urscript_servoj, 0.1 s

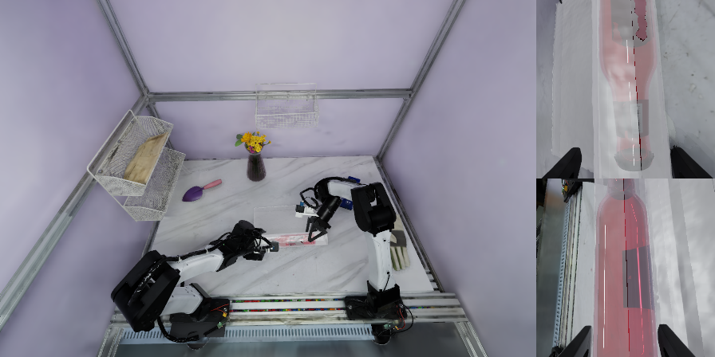R joints 16 129 87 -84 -45 -75, 251 -105 45, -59 57 -58, 71 2 -71, 54. L joints -39 75 24 4 7 58, 231 85 49, 46 -54 -71, -84 1 -55, 72. Camera -146 61 888, 65 0 -76, -2 -100 -1
servoj([0.2831, 2.2494, 1.5201, -1.4608, -0.7910, -1.3168]) # right
rq_move(109) # right
servoj([-0.6847, 1.3005, 0.4159, 0.0746, 0.1186, 1.0188]) # left
rq_move(58) # left

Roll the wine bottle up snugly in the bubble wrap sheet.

servoj([0.2882, 2.2503, 1.5167, -1.4654, -0.7520, -1.2991]) # right
rq_move(143) # right
servoj([-0.6699, 1.3317, 0.4214, 0.0824, 0.1247, 1.0208]) # left
rq_move(77) # left
